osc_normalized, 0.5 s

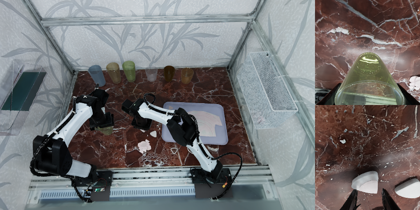R 267 48 29, -1 -1 -100, -28 -96 2, 36. L 240 243 121, -1 0 -100, 22 -98 0, 72. Camera -132 -36 963, 51 0 -86, -2 -100 -1

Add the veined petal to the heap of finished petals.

[-0.020, 0.010, -0.054, 0.000, 0.000, 0.000, 0.25, 0.000, 0.000, 0.000, 0.000, 0.000, 0.000, -0.09]
